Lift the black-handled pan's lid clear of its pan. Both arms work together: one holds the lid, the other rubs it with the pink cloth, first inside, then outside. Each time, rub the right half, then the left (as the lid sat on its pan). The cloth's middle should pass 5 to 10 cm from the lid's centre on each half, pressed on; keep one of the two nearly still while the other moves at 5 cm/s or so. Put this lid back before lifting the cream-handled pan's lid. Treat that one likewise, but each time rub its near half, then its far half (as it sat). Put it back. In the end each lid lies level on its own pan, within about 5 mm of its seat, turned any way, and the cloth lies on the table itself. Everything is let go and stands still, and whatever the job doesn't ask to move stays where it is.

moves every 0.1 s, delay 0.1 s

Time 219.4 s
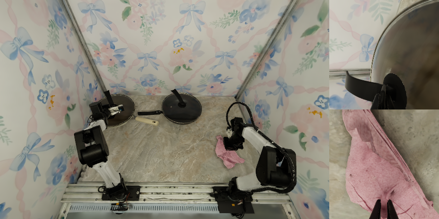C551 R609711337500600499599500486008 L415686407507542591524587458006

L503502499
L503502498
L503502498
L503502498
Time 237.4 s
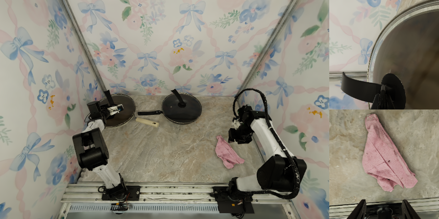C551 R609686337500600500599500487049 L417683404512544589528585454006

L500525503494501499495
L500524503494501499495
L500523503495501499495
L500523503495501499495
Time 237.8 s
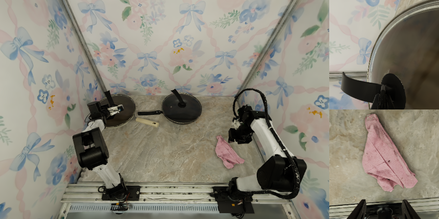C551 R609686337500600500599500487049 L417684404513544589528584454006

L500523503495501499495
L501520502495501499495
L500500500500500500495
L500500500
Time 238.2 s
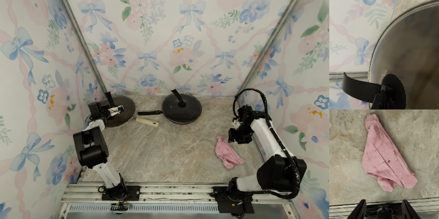C551 R609686337500600500599500487049 L417687405513545588527584453006

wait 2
L500499501
L500498501501500500495
L499496502502500501495
L499495502
L499494503503500501495
L499494503503500501495
L499494503503500501495
L499494503503500501495
L499494503503500501495
L499494503503500501495
L500495502
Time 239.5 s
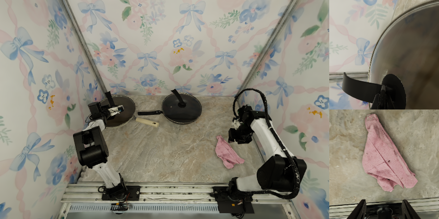C551 R609686337500600500599500487049 L417686405513544589526585454006

L500495501
L500496500
L500497500
L500498500
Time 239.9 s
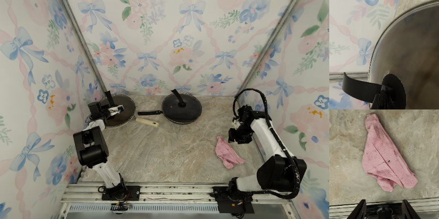C551 R609686337500600500599500487049 L416686406513543589526585455006

L500498500
L500498500501500500525
L500498500500500500525
L501500499499500500518
L501505497497500499500
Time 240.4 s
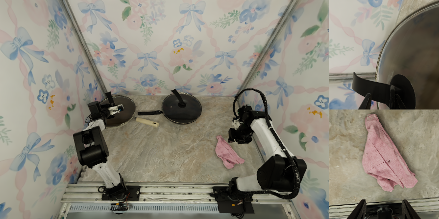C551 R609686337500600500599500487049 L416684407513540591525587458030

L501505497497500499500
L501505497497500499500
L501505497497500499500
L501505497497500499500
L500505495497500499514
L500505493496500499514
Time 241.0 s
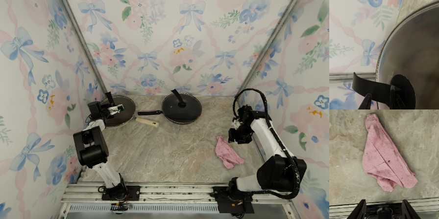C551 R609686337500600500599500487049 L416684407513540591525587458033

L499505488496499498517
L498506483495499498510
L498505477494499497505
L497506472494499497500
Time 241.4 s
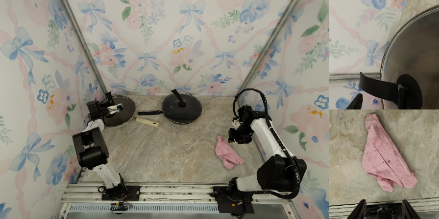C551 R609686337500600500599500487049 L416680405513539591524588459054

L496504469495499498500
L496505470495499498500
L498508474495499498500
L500520476492499496500
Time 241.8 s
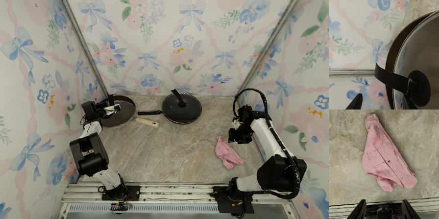C551 R609686337500600500599500487049 L413667399511531594520592467054

L503544478485500493500
L503560479481499490500
L502563478480499490500
L503562479480499490500
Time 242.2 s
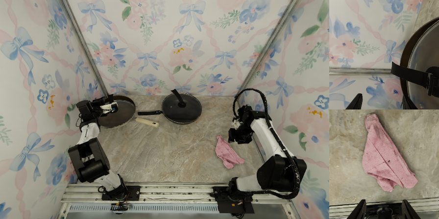C551 R609686337500600500599500487049 L413663397511527596518594471054

L503558479480499490500
L504558479480498490500
L504561480479498489500
L504563482479498489500
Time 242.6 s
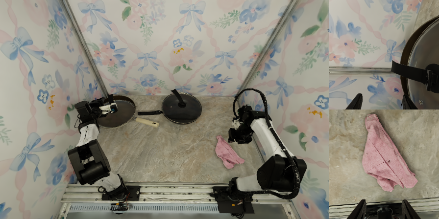C551 R609686337500600500599500487049 L413661395511526596517595472054

L504565484479498489500
L504565485479498489500
L504565485479498489500
L504563486479498489500
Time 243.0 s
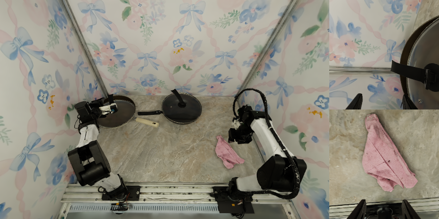C551 R609686337500600500599500487049 L413662394511528595517594471054

L503558487481498490500
L501545490485498492500
L500534493488498494500
L500523496491499496500
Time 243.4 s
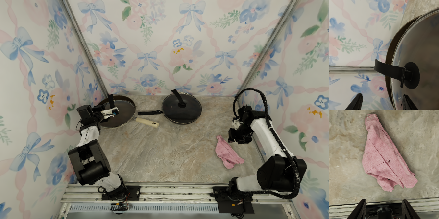C551 R609686337500600500599500487049 L414672391513537592523589461054

L500512497495499497500
L500505499
hold
hold
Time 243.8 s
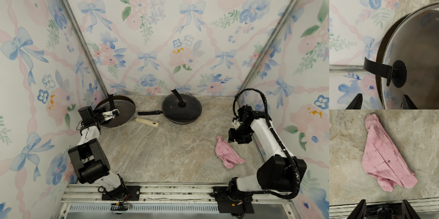C551 R609686337500600500599500487049 L414677390513542590526586456054

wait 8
L500498500
hold
hold
L501502505494502501500
L503505510488504502500
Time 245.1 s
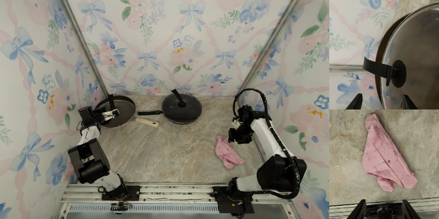C551 R609686337500600500599500487049 L414678390513543589527585455054

L504507514484506503500
L506510513482507504500
L510515509482507503500
L510519506484506502500
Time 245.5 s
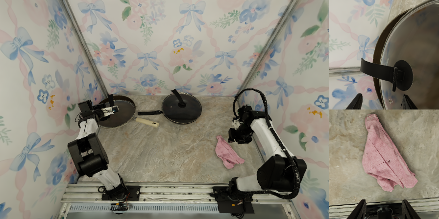C551 R609686337500600500599500487049 L413678396515553584523580445054

L509515501488504501500
L508513501492503501500
L507508502496502502500
L506504505498502502500
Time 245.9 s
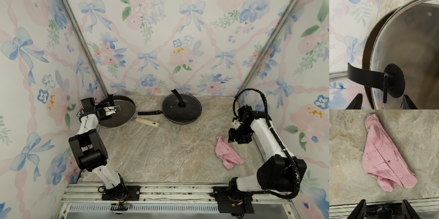C551 R609686337500600500599500487049 L415683397517562577522574436054

L505503506499502502490
L505503507499502502490
L504501508500502502494
L504500509501502502493
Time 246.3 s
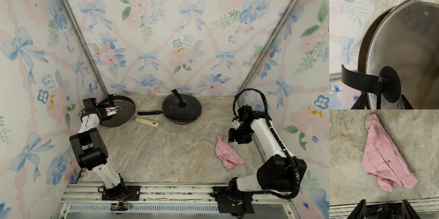C551 R609686337500600500599500487049 L415686398517564575522572434045

L504498509502502502493
L503496508502502502500
L503495507502502502500
L503494506
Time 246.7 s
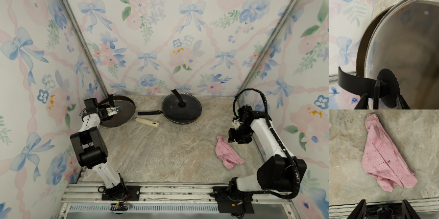C551 R609686337500600500599500487049 L416687399518564575521572434038

L503494506
L503494506
L503494506
L502494505
L501496502
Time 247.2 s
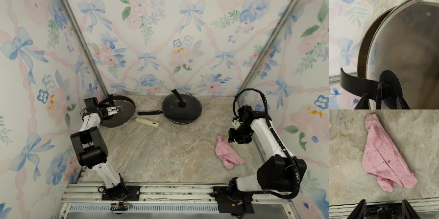C551 R609686337500600500599500487049 L416686400518563576520573435038

hold
hold
hold
L500501499500500500462
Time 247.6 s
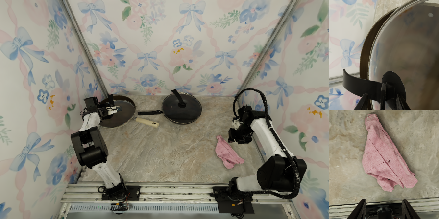C551 R609686337500600500599500487049 L416686400518563576519573435038

L500501499500500500462
L500501499500500500484
L500500500500500500495
L500500500500500500495
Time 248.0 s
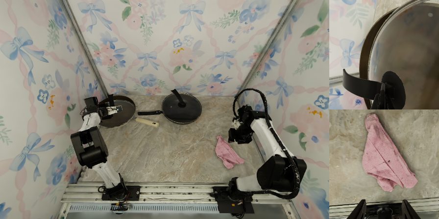C551 R609686337500600500599500487049 L416686400518563576519573435006

L500500500500500500495
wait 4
L500497501
L499493501501500501495
L499487502503500501495
L499481503504500502495
L499474502506500503495
L499467502508500504495
L500461501510500505495
L501455499513500506495
L501451500516500506495
L501448501519500507495
L501448507522501507495
L500448512524502507495
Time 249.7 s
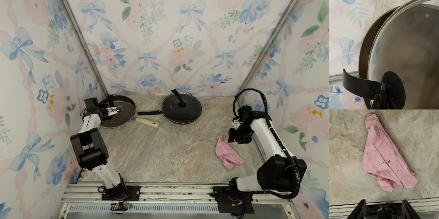C551 R609686337500600500599500487049 L417685398516563576520574435006

L498449517525502507495
L497451520525502507495
L498450519524503507495
L498452519524503507495
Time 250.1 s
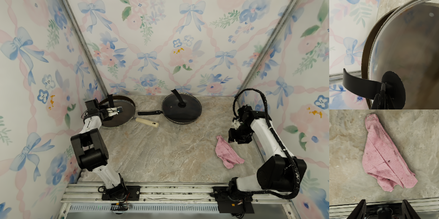C551 R609686337500600500599500487049 L416686399515558580521577440006

L498455520524503507495
L498455520523503507495
L498457519522503506495
L498460518521503506495
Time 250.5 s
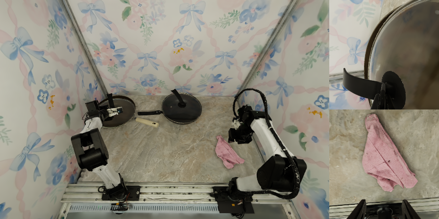C551 R609686337500600500599500487049 L416686400514555582520580443006

L499460517520503506495
L500459516519504506495
L500459514518504505495
L500459513518504505495
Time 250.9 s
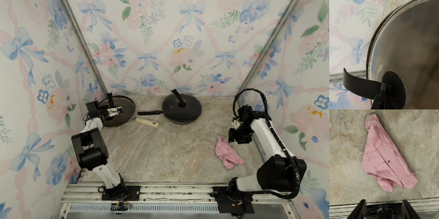C551 R609686337500600500599500487049 L416686401513553584519581445006

L501459513517504505495
L501459514517504505495
L501460513517504505495
L500460513517503505495
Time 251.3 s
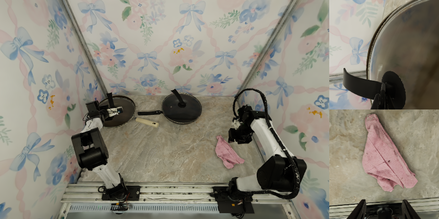C551 R609686337500600500599500487049 L416686401514553584519582445006

L500461513517503505495
L499462513516502506495
L497465511514501506495
L497469509512500505495
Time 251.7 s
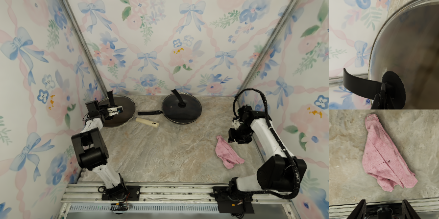C551 R609686337500600500599500487049 L417683403516548587518585450006

L496474506509500504495
L497478505507500504495
L498481503506499503495
L498485503504499502495
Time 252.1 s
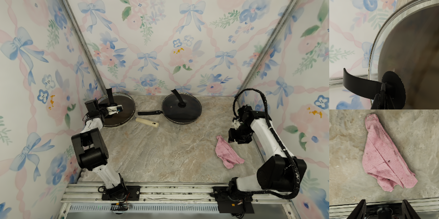C551 R609686337500600500599500487049 L416680404515544589516587454006

L497489502503499502495
L498495502
L498498502
L498499502
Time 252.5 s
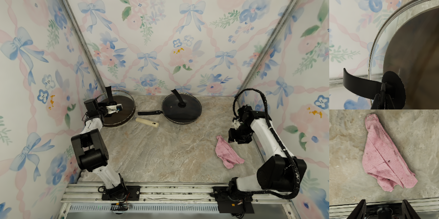C551 R609686337500600500599500487049 L416677405515541590514589457006

L498499502
L497502502
L497505503499499500495
L497505503
L497508503
L497511504498499499495
L496512504
L496515504497499498495
L496518505497499498495
L497518505497499498495
L497521505496499498495
L496524506495499497495
L496524505495499497495
L496525505495499497495
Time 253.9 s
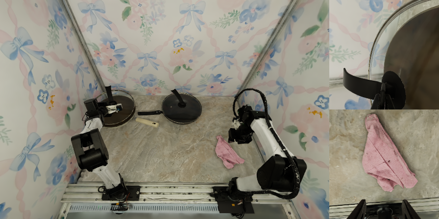C551 R609686337500600500599500487049 L416678405515541590514589457006

L497525504495499497495
L497525504495499497495
L497526504495499497495
L497526504495499497495
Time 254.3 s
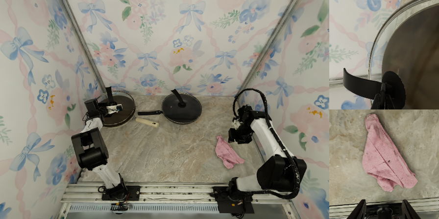C551 R609686337500600500599500487049 L416679405515542590515589456006

L497526504494499497495
L497527503494499497495
L497527503494499497495
L497527503494499497495
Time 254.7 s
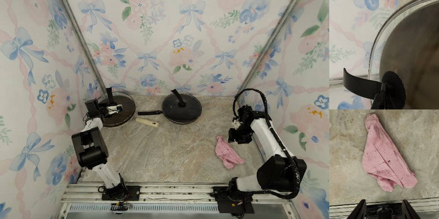C551 R609686337500600500599500487049 L416681406515543589515588455006

L497528503494499497495
L497528503494499497495
L497527503494499497495
L497527502494499497495
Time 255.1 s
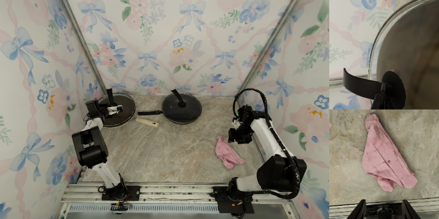C551 R609686337500600500599500487049 L416684406516544588516587454006

L497526502494499497495
L498524502495499497495
L498523502495499497495
L498522502495499497495
